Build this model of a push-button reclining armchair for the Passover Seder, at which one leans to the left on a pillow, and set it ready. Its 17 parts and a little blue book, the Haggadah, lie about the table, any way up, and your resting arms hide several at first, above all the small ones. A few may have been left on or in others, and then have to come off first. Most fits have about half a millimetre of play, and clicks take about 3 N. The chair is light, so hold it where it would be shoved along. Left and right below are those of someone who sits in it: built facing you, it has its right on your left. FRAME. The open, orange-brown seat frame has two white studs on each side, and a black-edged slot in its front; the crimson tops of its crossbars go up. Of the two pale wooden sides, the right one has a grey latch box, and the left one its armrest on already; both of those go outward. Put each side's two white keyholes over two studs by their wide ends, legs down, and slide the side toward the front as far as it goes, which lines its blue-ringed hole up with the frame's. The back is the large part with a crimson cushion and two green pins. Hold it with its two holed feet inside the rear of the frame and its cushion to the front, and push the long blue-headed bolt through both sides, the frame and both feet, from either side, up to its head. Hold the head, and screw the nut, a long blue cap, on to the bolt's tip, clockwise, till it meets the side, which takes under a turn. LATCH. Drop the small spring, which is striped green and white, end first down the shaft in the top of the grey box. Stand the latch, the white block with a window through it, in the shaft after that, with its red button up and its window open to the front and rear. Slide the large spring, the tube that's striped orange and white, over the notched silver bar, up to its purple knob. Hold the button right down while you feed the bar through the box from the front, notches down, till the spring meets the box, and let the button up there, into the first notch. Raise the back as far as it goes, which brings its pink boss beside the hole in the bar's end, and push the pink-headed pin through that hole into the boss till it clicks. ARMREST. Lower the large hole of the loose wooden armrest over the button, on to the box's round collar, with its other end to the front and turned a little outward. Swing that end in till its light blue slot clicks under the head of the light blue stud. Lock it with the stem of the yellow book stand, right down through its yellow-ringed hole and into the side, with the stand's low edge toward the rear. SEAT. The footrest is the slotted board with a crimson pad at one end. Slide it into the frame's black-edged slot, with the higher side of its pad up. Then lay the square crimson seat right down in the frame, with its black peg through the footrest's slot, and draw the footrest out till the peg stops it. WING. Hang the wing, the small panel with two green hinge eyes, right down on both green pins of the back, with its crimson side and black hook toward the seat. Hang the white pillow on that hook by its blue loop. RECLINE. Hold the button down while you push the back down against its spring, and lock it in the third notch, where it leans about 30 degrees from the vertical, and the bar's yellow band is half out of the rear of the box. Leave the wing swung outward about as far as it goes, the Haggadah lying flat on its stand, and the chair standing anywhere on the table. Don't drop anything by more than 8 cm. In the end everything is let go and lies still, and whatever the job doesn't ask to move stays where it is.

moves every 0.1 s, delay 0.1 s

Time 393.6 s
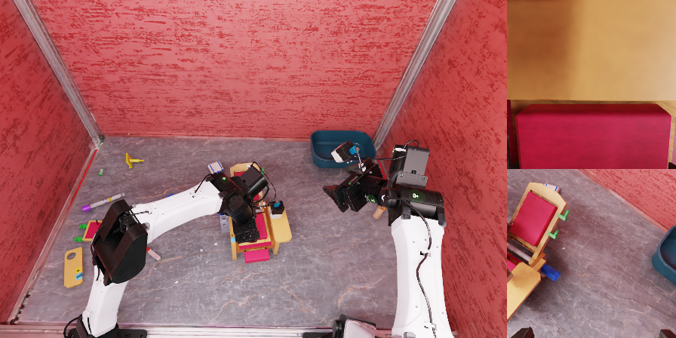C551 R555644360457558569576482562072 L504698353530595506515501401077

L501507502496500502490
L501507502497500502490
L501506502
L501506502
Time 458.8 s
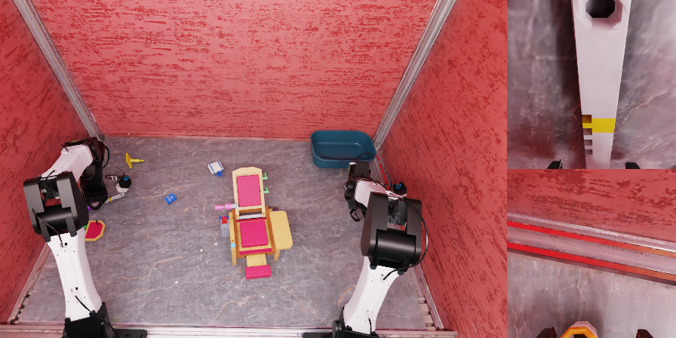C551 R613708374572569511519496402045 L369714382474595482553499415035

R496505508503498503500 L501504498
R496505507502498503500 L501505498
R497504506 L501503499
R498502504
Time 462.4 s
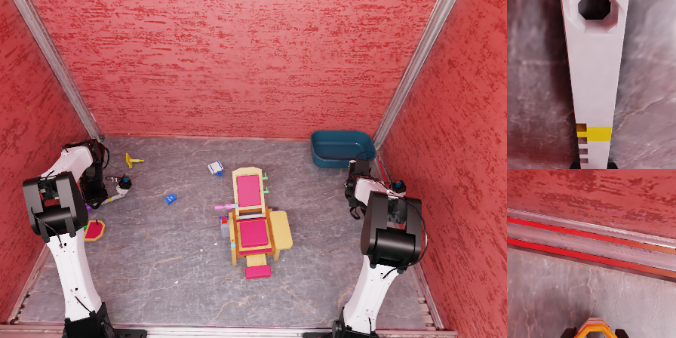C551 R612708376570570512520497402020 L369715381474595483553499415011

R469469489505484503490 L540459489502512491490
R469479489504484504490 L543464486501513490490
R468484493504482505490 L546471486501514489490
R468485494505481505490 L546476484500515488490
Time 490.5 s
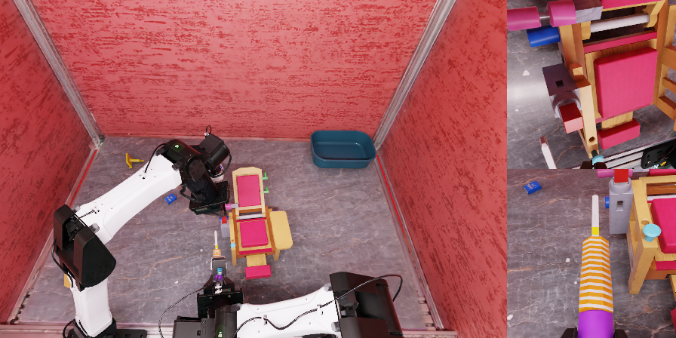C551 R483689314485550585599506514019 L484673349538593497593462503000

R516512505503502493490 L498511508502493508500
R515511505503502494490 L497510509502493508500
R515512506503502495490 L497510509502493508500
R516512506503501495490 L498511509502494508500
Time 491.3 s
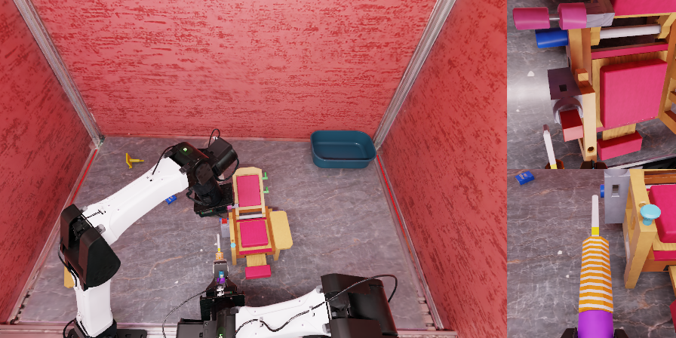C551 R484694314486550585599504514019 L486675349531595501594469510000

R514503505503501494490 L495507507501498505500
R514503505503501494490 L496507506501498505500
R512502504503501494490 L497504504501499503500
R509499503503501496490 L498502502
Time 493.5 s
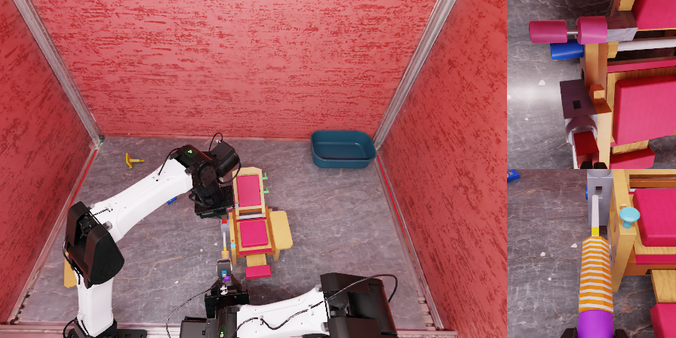C551 R488695316491549586599498512020 L484680351526597502596474512000

R502500503500500501490 L500504502
R503500504 L500503501
R504501504 L499504501
R504500504 L499503501
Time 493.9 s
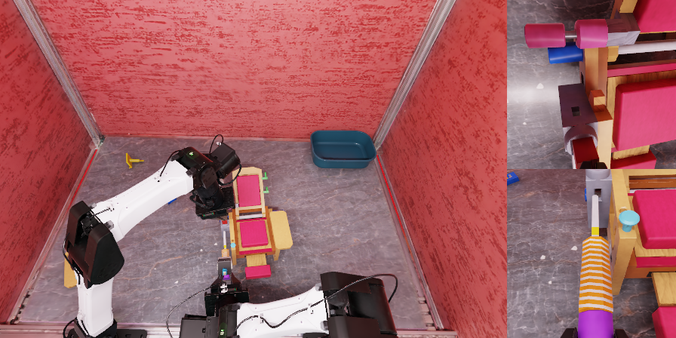C551 R488695317491549587599499511020 L485681351526597502596474512000

R503499502 L499503500
R502499501 L499504500
R502499500 L499503500
R503500500 L499502500
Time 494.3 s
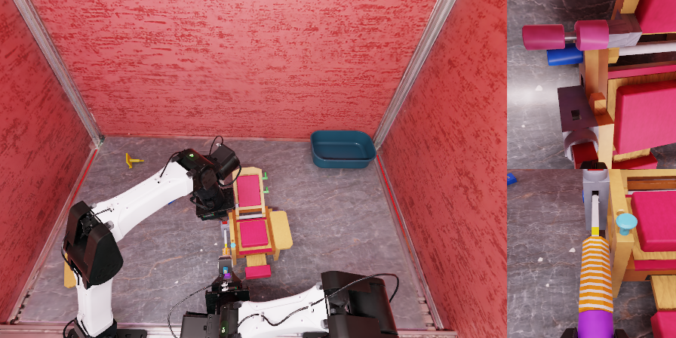C551 R488695318491549587599499510020 L485683351527596503596473512000

R503499499 L498502500
R502499499 L498502501
L499502500
L499502500
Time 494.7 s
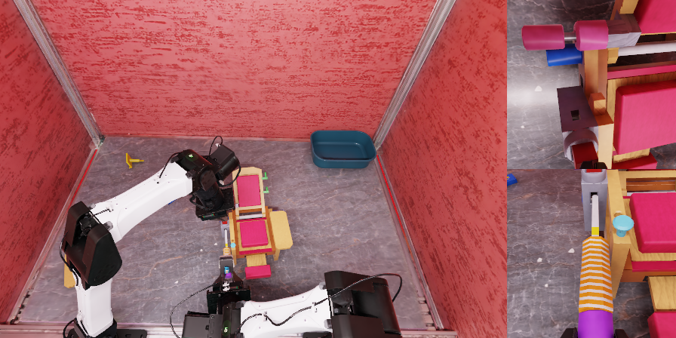C551 R489695318491549587599499511020 L485683351527596503596473512000

L499502500
L499502500
L499502500
L499502500
L499502500
L499502500
L499502500
R500501500501500500490
R500501500502499501490
hold
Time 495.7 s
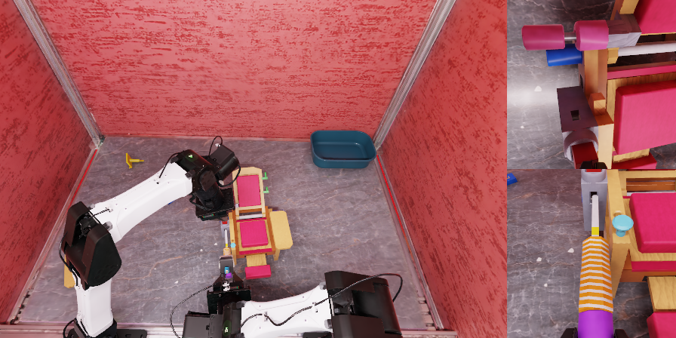C551 R489695318491549587599499511020 L485683351527596503595473512000

hold
R499497501
R499497501
R500498501
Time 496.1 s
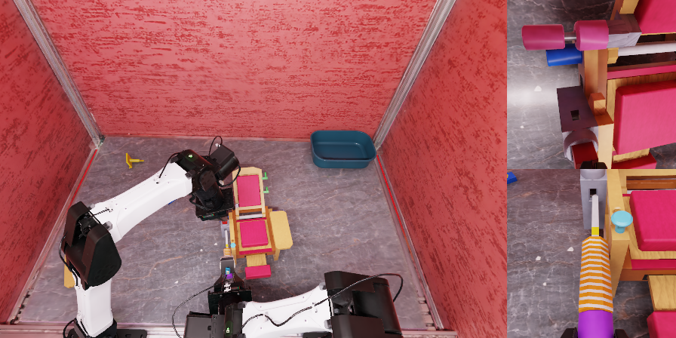C551 R489696318490549587599499512020 L485683351527596503595472512000

hold
hold
hold
hold
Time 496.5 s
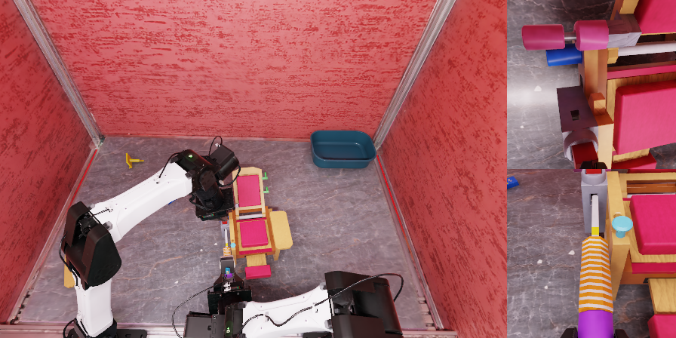C551 R489695318490547587599500512020 L485683351527596503595472512000

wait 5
R499501499499499500490
hold
hold
hold
hold
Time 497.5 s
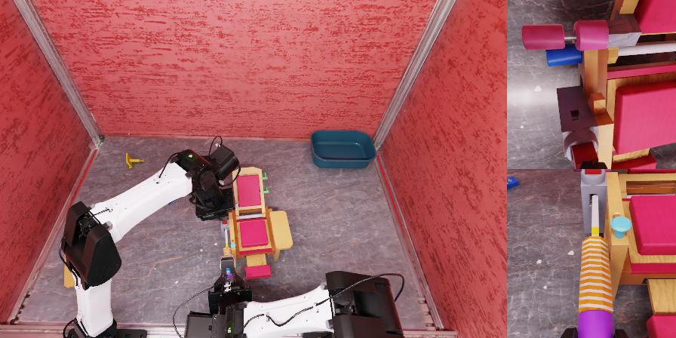C551 R489695318490547588599499512020 L485683351527596503595472512000

hold
hold
hold
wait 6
R500500501
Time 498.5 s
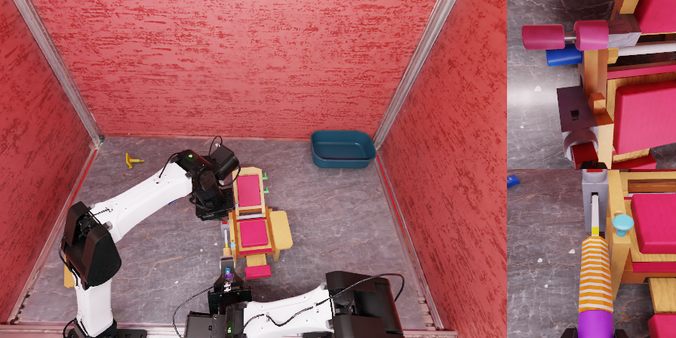C551 R489695318489548587599500513020 L485683351527596503595472512000

R500500503
R500500503
R500500504
R500499503
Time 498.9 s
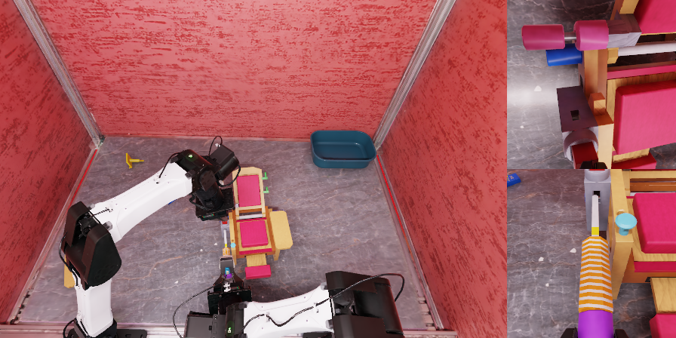C551 R489695318489548587599499513020 L485683351527596503595472512000

R500499503
R501499503
R501499503
R501500502
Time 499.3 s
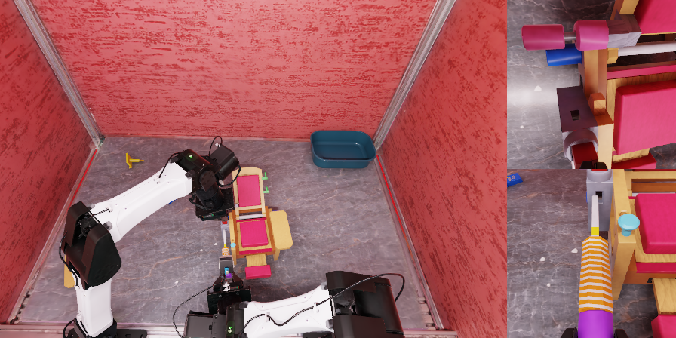C551 R488695318488548587599499514020 L485683351527596503595472512000

R501500502
R501500502
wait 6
R500500502
R500500503
R500500504
R500500504
R500500503 L499502499
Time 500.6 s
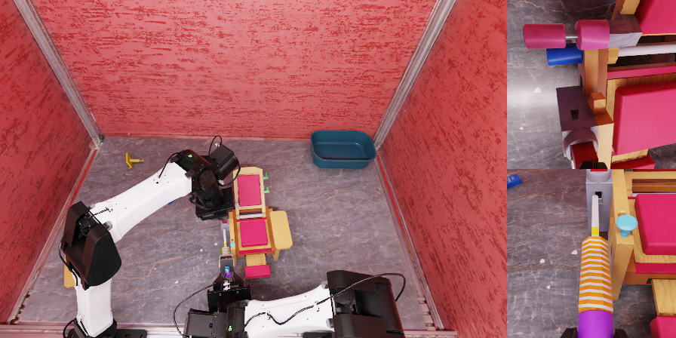C551 R489695319489548587599500513020 L485683352528596504595472512000

L499501498
R499500497 L499502498
R500500497 L499501498
R500500497 L499501498
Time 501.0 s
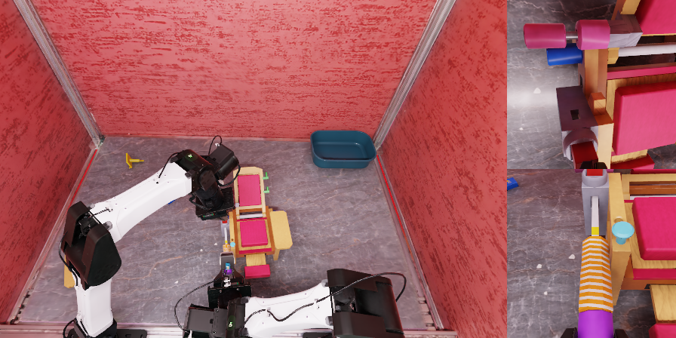C551 R489695320489548587599500512020 L485683352528596504595472512000

R500500497 L499501498
R500500497
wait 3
R500500500
R500500501
R500500503
R499500504
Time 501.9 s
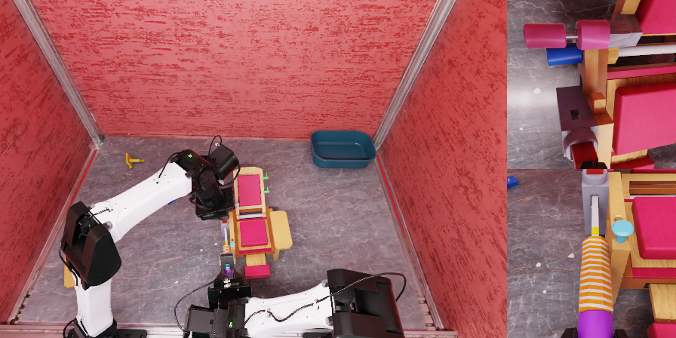C551 R489695320489548587599499513020 L485683352528596504595472512000

R499500503
R498500502
R498500502
R498500502
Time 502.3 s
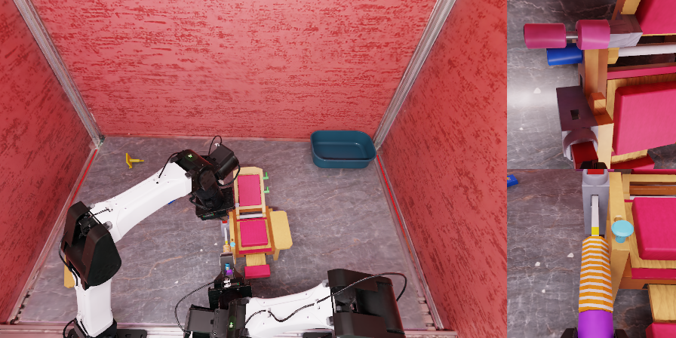C551 R489695320489548587599498513020 L485683352528596504595472512000

R498500502
R498500502
R498500501
R498499501
hold
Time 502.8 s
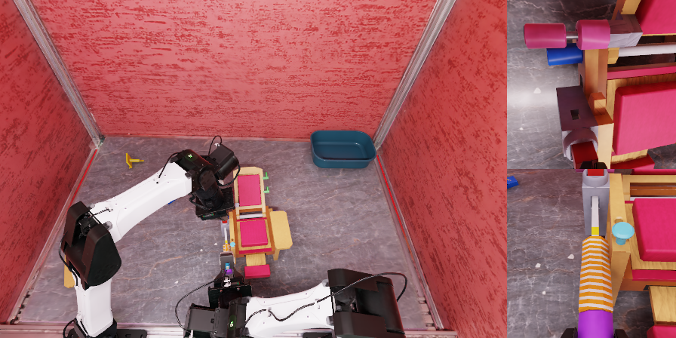C551 R489695321489548587599499513020 L485683352528596504595472512000

hold
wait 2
R499500496
R499500493
R499500493
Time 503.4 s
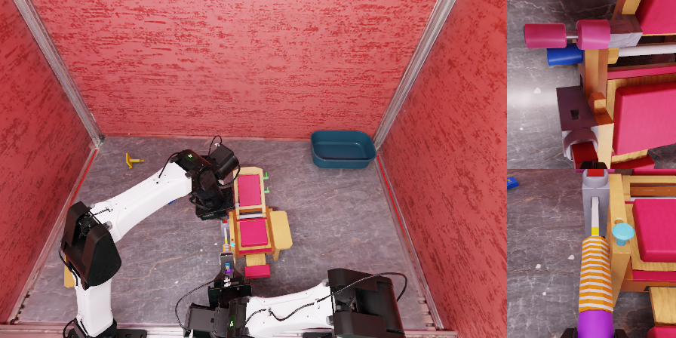C551 R489695321489548587599499513019 L485683352528596504595472512000

R500500492
R500500490
R500499489
R500499489
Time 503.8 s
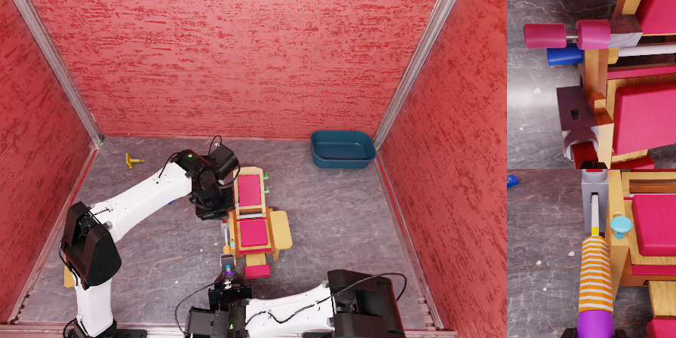C551 R489695319489548587599500513019 L485683352528596504595472512000

R500499492
R500500495
R500500497
R499500498
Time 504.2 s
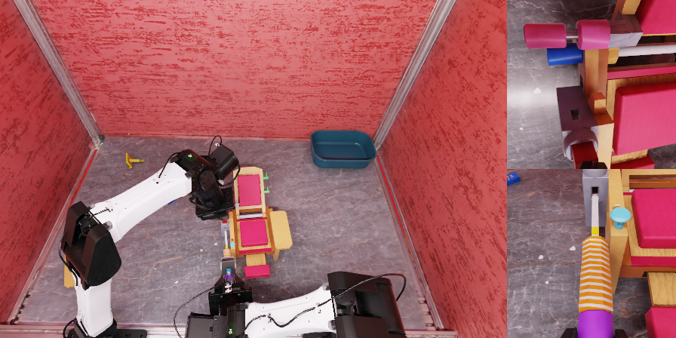C551 R489695317488549587599500513020 L485683352528596504595472512000

R498500498
R498500498
R498500498
hold
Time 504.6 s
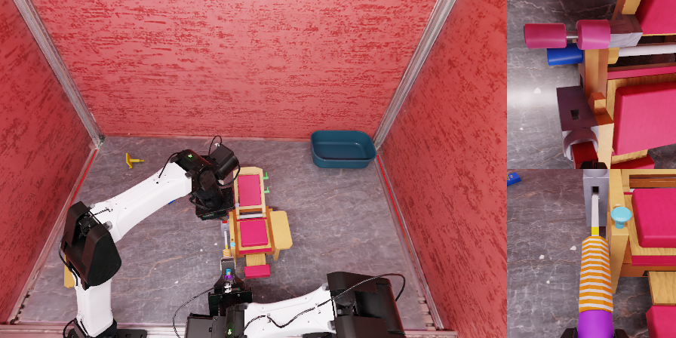C551 R489695317489549587599501513020 L485683352528596504595472512000

hold
hold
hold
hold
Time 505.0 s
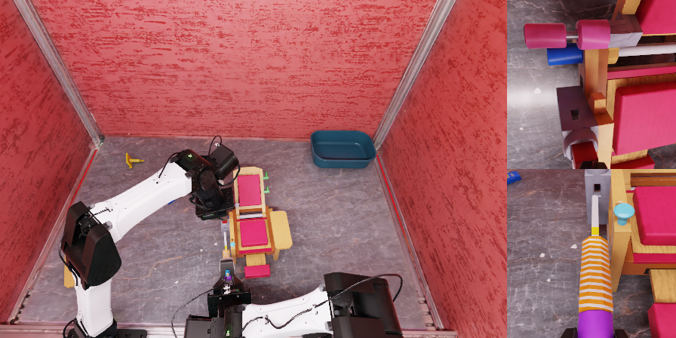C551 R489696316489549587599500513020 L485683352528596504595472512000

hold
hold
hold
hold
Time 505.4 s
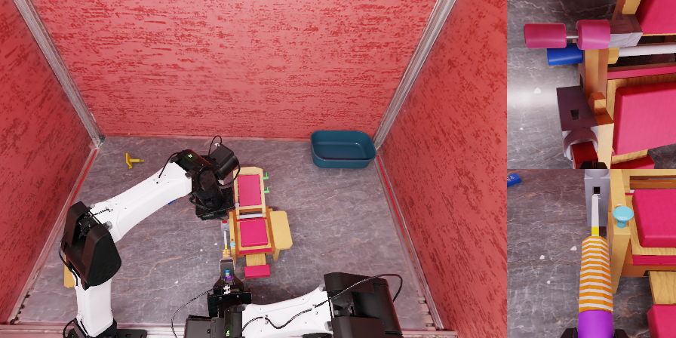C551 R489695317489548587599500513020 L485683352528596504595472512000

R499500503500501500490
R499499506499502499490
R499499507
R500500505
R502501504
R503502503
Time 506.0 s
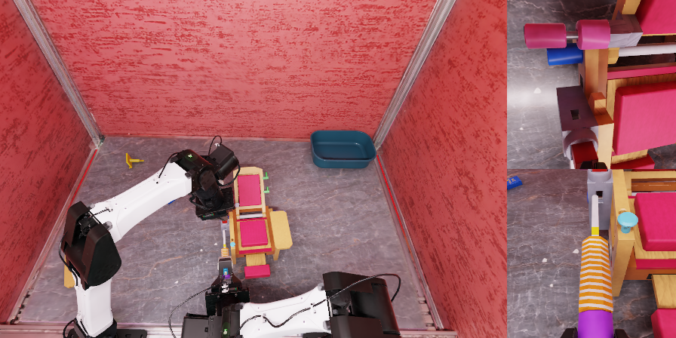C551 R488694317489548587599500512020 L485683352528596504595472512000

R502502503
R502502503
R502502502
R502502501
R501502500
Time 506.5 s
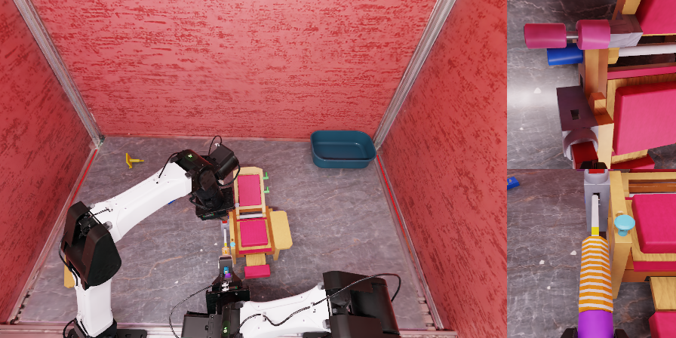C551 R488694318490548587599500511020 L485683352528596504595472512000

R501502500
R501502499
R501502499
R501502499
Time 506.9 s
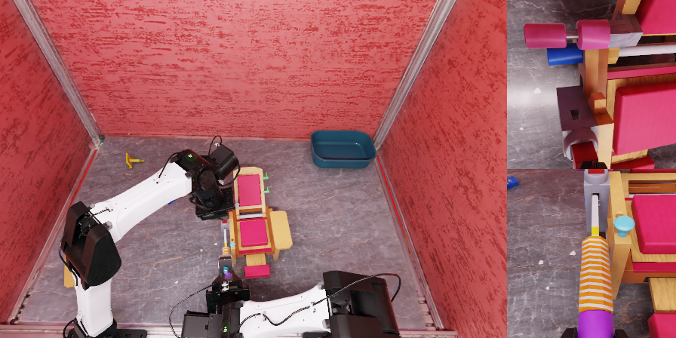C551 R488694318491548587599499511020 L485683352528596504595472512000

R501502499
hold
hold
hold
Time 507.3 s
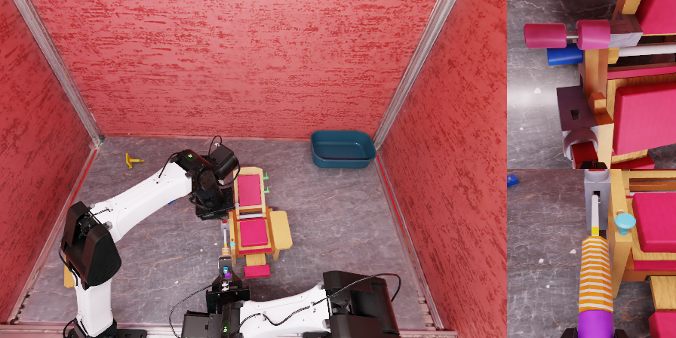C551 R488695318490549587599499511020 L485683352528596504595472512000

hold
R501500501
R500499503501501500490
R500499502
R500499502
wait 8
R499498501
R499498501
R499498501
R499498501
R499498501
R499498501
R498499500
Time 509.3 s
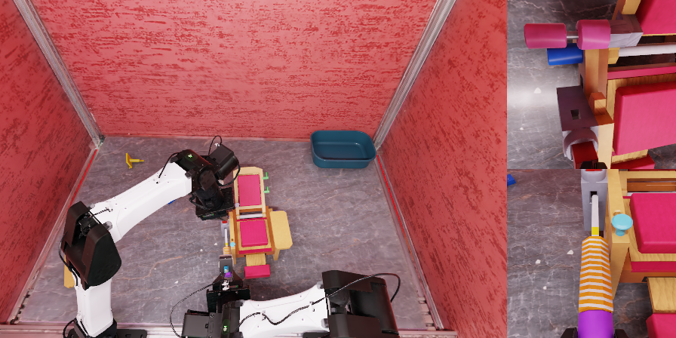C551 R489695319491548587599499511020 L485683352528596504595472512000

R498499500
hold
hold
hold
